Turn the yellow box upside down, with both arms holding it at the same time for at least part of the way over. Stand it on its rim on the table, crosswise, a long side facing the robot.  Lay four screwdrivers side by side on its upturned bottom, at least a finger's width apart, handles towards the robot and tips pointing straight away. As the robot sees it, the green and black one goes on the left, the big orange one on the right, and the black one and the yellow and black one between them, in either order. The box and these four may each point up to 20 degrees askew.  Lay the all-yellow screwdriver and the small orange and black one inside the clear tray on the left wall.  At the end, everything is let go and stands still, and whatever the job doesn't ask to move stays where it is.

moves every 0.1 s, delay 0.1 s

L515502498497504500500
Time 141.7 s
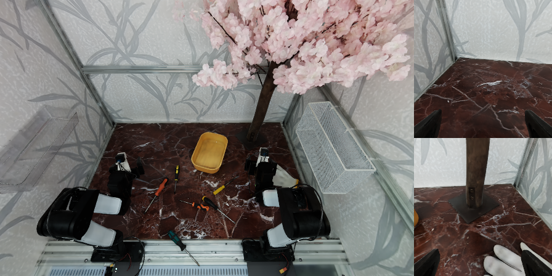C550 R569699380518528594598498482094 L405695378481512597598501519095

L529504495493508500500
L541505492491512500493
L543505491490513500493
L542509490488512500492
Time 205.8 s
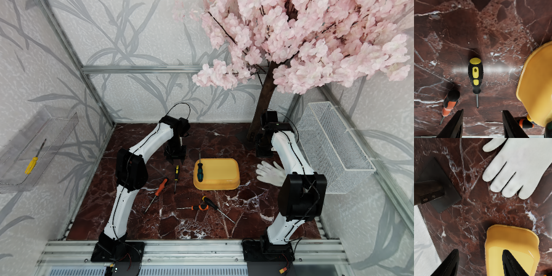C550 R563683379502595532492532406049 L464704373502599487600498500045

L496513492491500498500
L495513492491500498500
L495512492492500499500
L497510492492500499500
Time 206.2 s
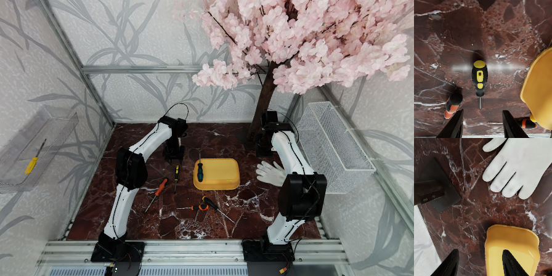C550 R563683379502595532492532406049 L462706374503599484600497500045

L499509491493500499500
L501507491494500499500
L501505491494500499500
L502504491495500499500
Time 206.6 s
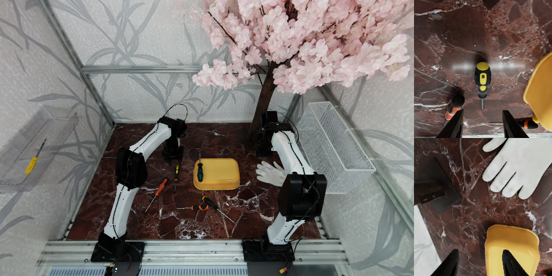C550 R563683379502595532492532406049 L461708374503598483600497500045

L501504491495500499500
L501504492495500500500
L500503494496500500500
L500502496
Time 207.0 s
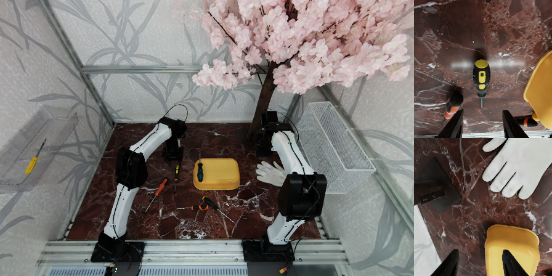C550 R563683379502595532492532406049 L461709372504598479600496500045

hold
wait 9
L500511501499500501500
L500520501498500502500
L500528501497500502500
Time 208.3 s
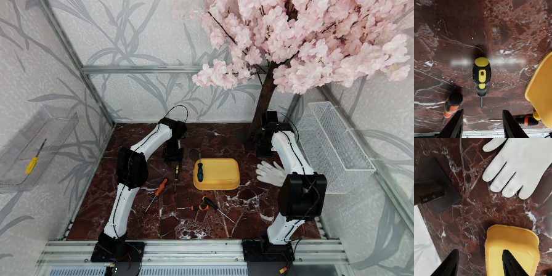C550 R563683379502595532492532406049 L461709371504597478600496500045

L500526501497500502500
L500526502497500502500
L500522503
L500521503499500501500
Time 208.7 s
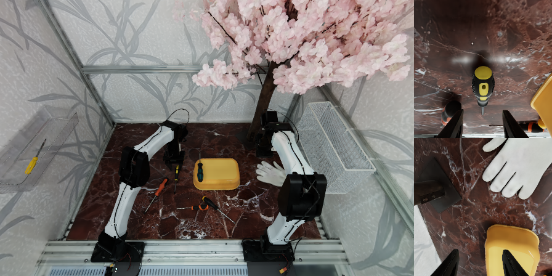C550 R563683379502595532492532406049 L461715371502597474600498500045

L500519503
L500519502499501502500
L499516502
L499516501
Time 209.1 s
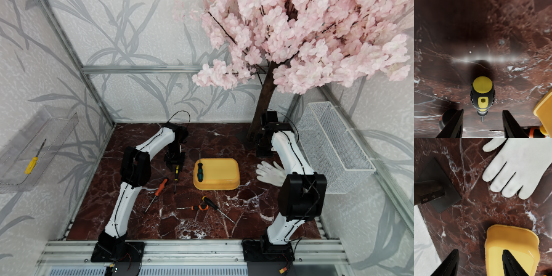C550 R563683379502595532492532406049 L461719371501596473600499500045

L500516502499500501500
L500516502
L500515501
L499513501
